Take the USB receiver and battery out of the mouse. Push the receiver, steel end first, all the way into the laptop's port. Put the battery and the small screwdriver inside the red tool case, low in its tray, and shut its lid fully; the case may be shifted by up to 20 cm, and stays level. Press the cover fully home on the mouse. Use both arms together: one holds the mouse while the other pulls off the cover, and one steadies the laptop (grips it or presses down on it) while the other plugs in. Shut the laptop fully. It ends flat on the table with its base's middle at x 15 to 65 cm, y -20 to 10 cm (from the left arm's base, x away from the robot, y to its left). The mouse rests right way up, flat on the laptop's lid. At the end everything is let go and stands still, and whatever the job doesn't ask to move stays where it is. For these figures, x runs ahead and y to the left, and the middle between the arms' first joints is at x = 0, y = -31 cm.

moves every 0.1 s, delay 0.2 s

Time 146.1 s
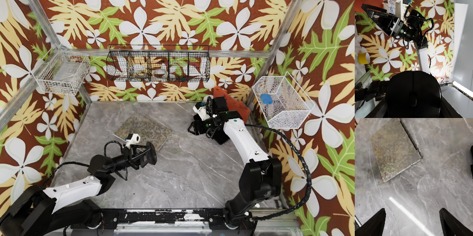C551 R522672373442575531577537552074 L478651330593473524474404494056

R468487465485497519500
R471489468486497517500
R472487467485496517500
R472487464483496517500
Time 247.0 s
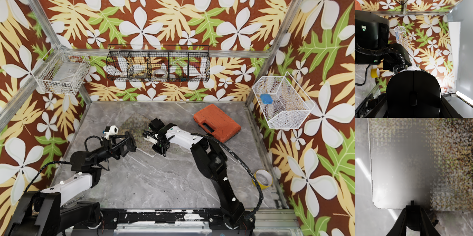C551 R476716367475596515546498589018 L455651342589477538480403488056

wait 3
R499502500
R499502500
R498502500
R498502501
R498502501499500500540
R498502501499500500540
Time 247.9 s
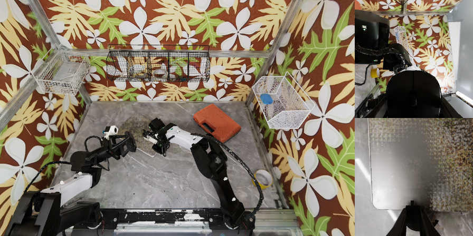C551 R475716368474595515546498589018 L455651342589477538480403488056

R498502501499500500535
R499503500499500499512
R500504499499500499506
R501506498
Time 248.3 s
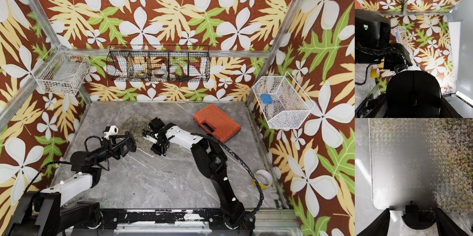C551 R475715368474595516546498589065 L455651342589477538480403488056

R501506497
R501505497
R501503498
R501503498
